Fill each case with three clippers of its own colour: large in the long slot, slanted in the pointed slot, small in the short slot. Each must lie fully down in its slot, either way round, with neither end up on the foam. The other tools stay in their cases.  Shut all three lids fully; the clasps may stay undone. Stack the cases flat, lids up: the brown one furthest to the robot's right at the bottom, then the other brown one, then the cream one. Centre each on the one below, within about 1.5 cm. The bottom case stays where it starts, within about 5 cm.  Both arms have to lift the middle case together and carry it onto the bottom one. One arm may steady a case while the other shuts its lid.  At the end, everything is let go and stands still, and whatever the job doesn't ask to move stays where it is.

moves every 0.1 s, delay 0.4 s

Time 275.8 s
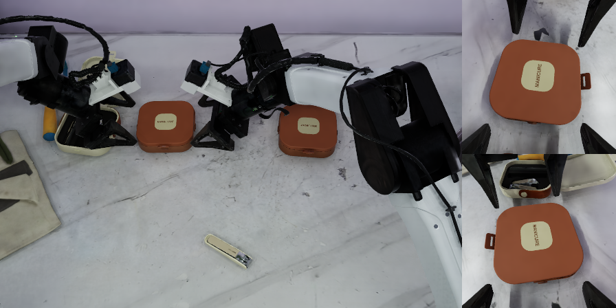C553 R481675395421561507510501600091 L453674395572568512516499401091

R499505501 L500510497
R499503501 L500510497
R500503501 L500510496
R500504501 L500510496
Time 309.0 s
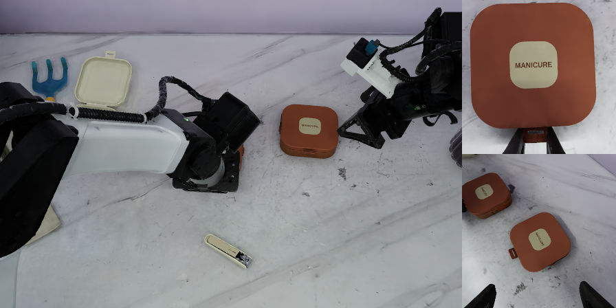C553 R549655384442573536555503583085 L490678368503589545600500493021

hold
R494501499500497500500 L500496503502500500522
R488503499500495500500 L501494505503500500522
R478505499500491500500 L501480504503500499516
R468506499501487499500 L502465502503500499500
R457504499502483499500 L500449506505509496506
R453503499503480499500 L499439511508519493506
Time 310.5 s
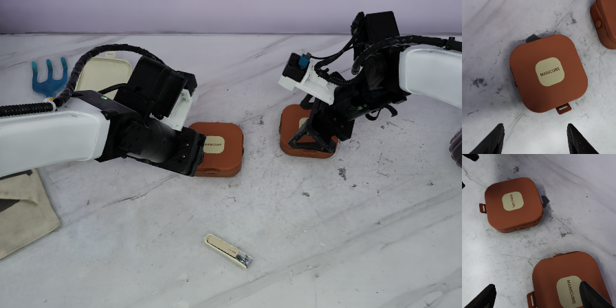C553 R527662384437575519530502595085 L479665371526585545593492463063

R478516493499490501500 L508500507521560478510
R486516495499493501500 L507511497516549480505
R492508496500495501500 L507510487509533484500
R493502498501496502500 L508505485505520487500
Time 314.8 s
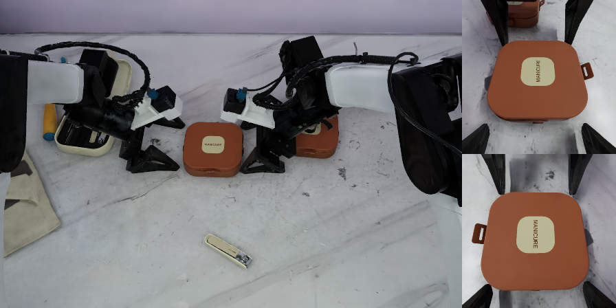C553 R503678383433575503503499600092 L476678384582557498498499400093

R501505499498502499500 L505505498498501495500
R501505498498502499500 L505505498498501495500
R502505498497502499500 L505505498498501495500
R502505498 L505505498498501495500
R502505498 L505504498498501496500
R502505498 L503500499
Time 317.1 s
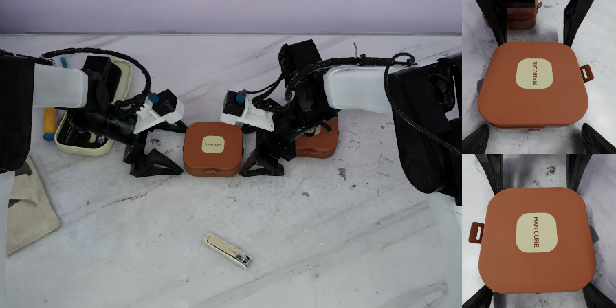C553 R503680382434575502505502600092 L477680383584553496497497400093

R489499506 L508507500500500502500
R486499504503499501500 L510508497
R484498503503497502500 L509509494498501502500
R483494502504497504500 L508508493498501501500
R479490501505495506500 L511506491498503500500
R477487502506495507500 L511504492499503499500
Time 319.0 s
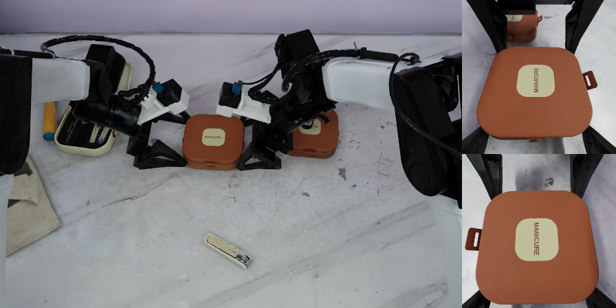C553 R502675383434575502505502600093 L479674384585553496496498400094

R479459503509495511500 L511476500505503495500
R479459503509495511500 L511476500505503495500
R479459503509495511500 L511476500505503495500
R479458503509495511500 L511476500505503495500
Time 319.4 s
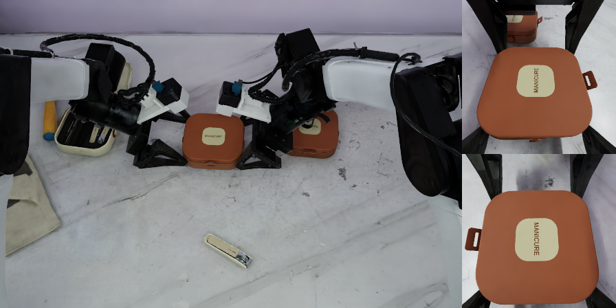C553 R502674383434575502505502600093 L479673384585553496496498400094

R479460503509495510500 L511476500505503495500
R479463503508495510500 L511476500505503495500
R479466503508495510500 L511477500504503496500
R480467503508495510500 L511478500504503496500
R480467502508495510500 L511478500504502496500
R480467502508495510500 L511479499504502496500
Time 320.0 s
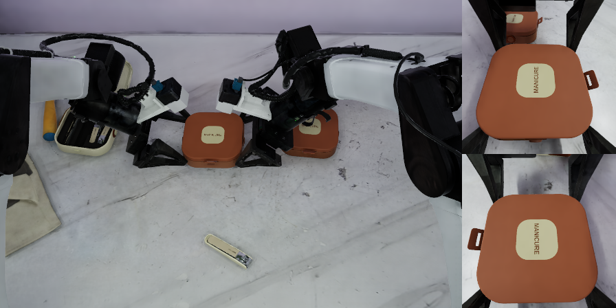C553 R502672383434575503505501600093 L479673384585553496496498400094

R480468502508494510500 L511479499504502496500
R480468502508494510500 L511480499504502496500
R479468502508494510500 L511480499504502496500
R480469502507495510500 L511481499504502496500
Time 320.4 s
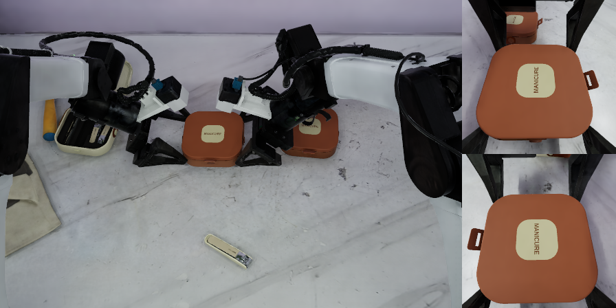C553 R502672383434575503505501600093 L479672384585553496496498400094

R480469502507495510500 L511480499504502496500
R480469502508494510500 L511480499504502496500
R479468502508494510500 L511480499504502496500
R480469502508494510500 L511481499504502496500
R479469502507495510500 L511480499504502496500
R480469502507495510500 L511480499504502496500
R480468502508494510500 L511480499504502496500
R480469502508494510500 L511480499504502496500
R479469502508494510500 L511481499504502496500
R479469502507495510500 L511481499504502496500
R487465502507494510500 L515476500503502496500
R494461503506493511500 L519473501503502496500
R499457504506493511500 L526468503503502496500
R503454504506493512500 L530464505503502496500
R504457505507493512500 L532473506504502496500
R502461504507493511500 L530482507504502496500
R498466503507493511500 L527490506504502497500
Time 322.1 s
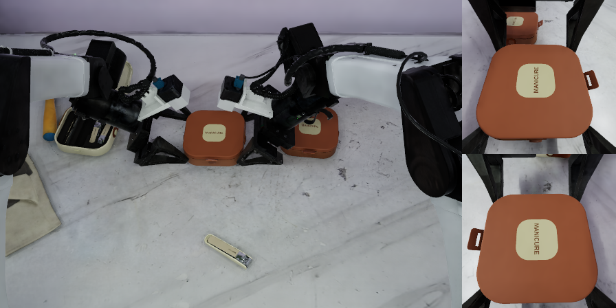C553 R503671383434575502505501600093 L481671384585553495496498400094

R495468502507494510500 L524495506504502497500
R492470501507494510500 L521498506504502497500
R491471501507494509500 L521499505504503497500
R491471501506494509500 L521499504503503498500
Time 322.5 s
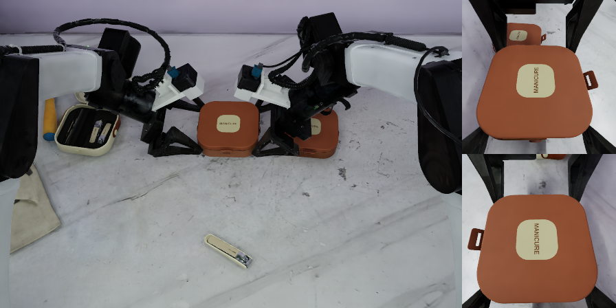C553 R509667385432574502505501600093 L487667386585552496496498400094

R492471501506495509500 L521499503503503498500
R492470502506495510500 L522498503504503498500
R492471502506495510500 L522498502504504498500
R490471501506495510500 L520498502504504498500
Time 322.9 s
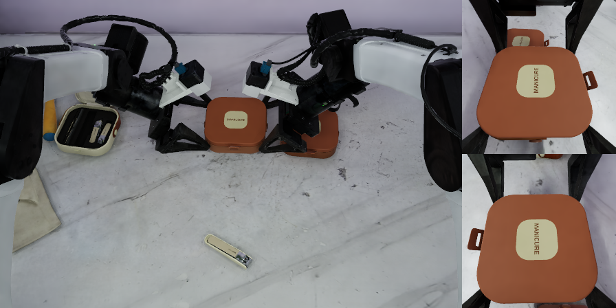C553 R512666386432573504505500600093 L490666387586551496496499400094

R487471500506495510500 L517498501503503498500
R485471499505494510500 L515499499503503498500
R484471499505494510500 L514499499503503498500
R484471499505494510500 L514499498503503498500
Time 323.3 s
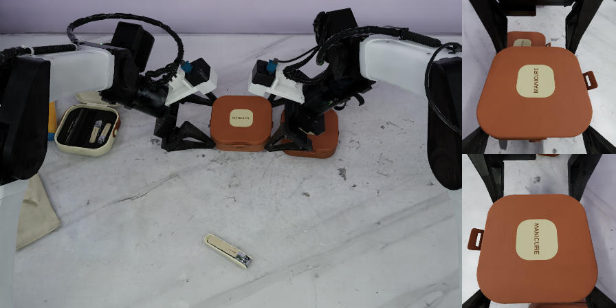C553 R514666387432573504506500600093 L492666388586551496496500400094

R484472499505494510500 L514499499503503498500
R484472499505494510500 L514499499503503498500
R484473499505495510500 L514499499503503498500
R484473499506495510500 L513499499503503498500
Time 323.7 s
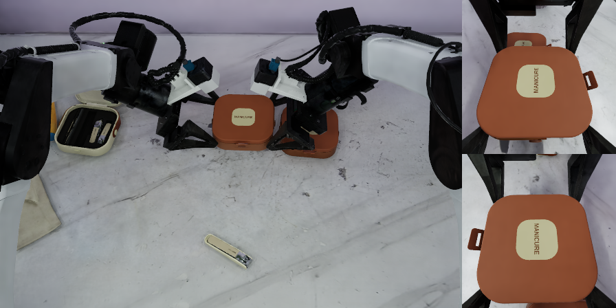C553 R515666387432574504506499600093 L493666389586551496495500400094

R493478499505494509500 L523498502503503498500
R502483499504494508500 L532497505503503497500
R514491501502494508500 L544498507503503497500
R520499502500494507500 L550499508502503497500
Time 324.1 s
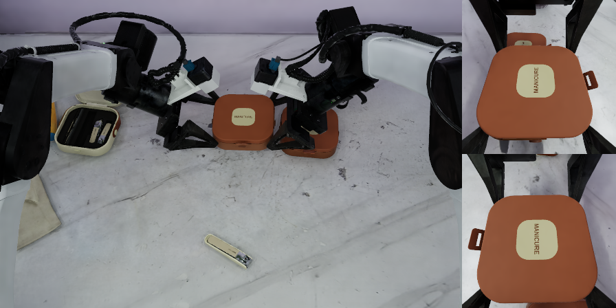C553 R515666387432574504506500600093 L493666389586551496495500400094

R510498500500494508500 L540499506503502498500
R509500500500494508500 L539500506503502498500
R511503501499494508500 L541501505502502498500
R518501504500495508500 L548502506501503498500
R522499505500495508500 L551502505500503499500
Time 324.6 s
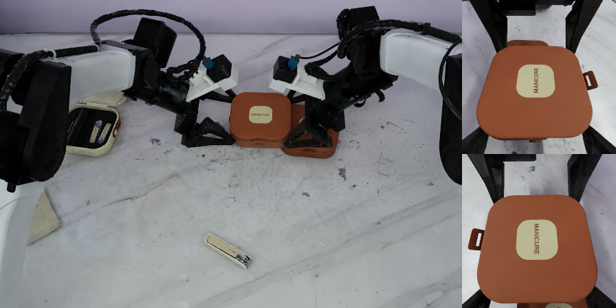C553 R524666389433574505507500600093 L502666391586551495494500400094

R521497505501496508500 L551502502500504499500
R517497506501496509500 L546503501500503500500
R506497503501496509500 L536503498
R498504501501495509500 L529506497502503499500
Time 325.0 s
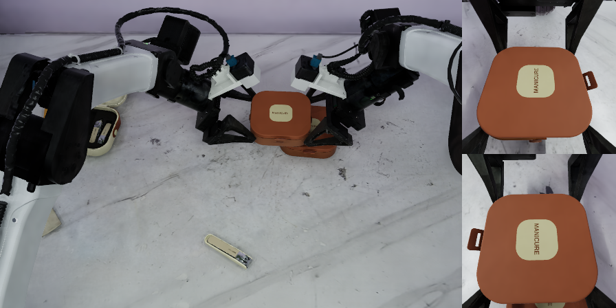C553 R533668391433574505508500600093 L511668393586551494493499400094

R492509500502496509500 L523507497503503498500
R490511501503496509500 L522507498505503497500
R489510502503496509500 L522505499506503496500
R489509501503496508500 L522505498505503497500
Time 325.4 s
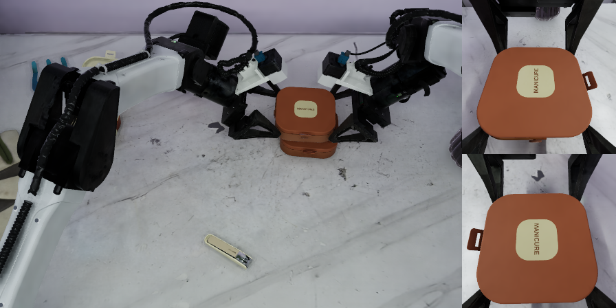C553 R543668394433574506509500600093 L521668395586551493492499400094

R488508499502496508500 L521506496504503497500
R489508497501496508500 L520507494504503497500
R488508497500496508500 L520508493503503498500
R488510496499496508500 L520510492503503498500
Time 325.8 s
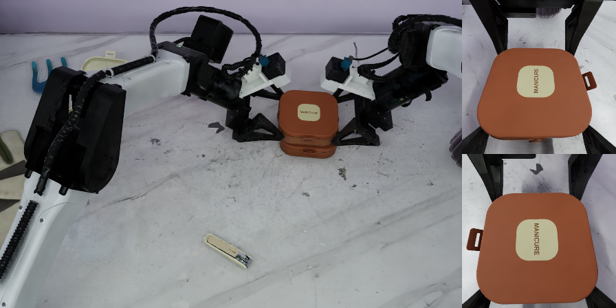C553 R545671394433574507509499600093 L523671396586551493492500400094

R488510495499496508500 L519511491502503498500
R488510495499496507500 L519511491502503498500
R488510495499496507500 L519511491503504498500
R488510494499497507500 L519510491503504498500
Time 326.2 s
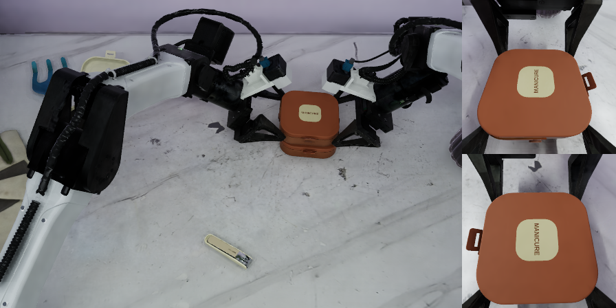C553 R545672395432573508509498600093 L523672397586550494492501400094

R488510494498496506500 L519510491503504498500
R487510494498496506500 L518510491503504499500
R488510494498496505500 L518510491503504499500
R488509494498496505500 L518509491503504499500
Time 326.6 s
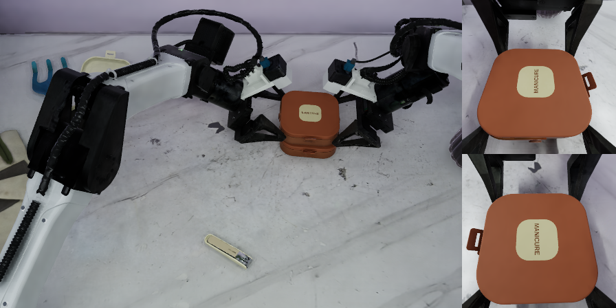C553 R545672395431572508509497600093 L523672397586550494493500400094

R488509494498496505500 L518510491503504498500
R495513494497498502500 L512511494502502500500
R503516493496499499500 L506513498501500502500
R509513494495499498500 L506513498
R514511494494499497500 L506513497
R518508497495500497500 L506513497
R521505499497500497500 L505513498
R517495498498500497500 L493512501499500502500
R514486497498500496500 L480512504497500502500
